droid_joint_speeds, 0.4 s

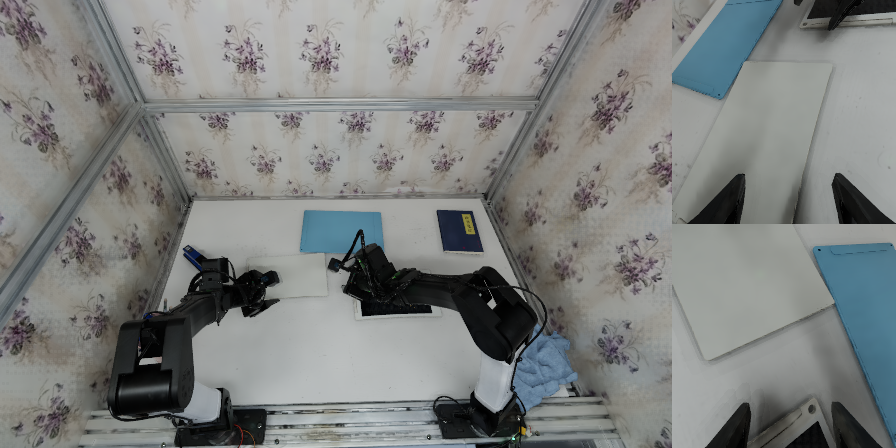R joints 37 109 59 3 -3 -34, 371 -7 44, 52 46 -72, 85 -39 37, 56. L joints 4 86 35 -5 43 66, 321 213 67, 47 -65 -60, -88 -37 -30, 59. Camera -129 56 882, 65 -3 -76, -3 -100 2

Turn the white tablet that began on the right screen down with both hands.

[-0.41, 0.00, 0.18, -0.41, -0.30, 0.28, 0.47, -0.25, 0.20, 0.33, -0.16, -0.13, -0.82, 0.39]
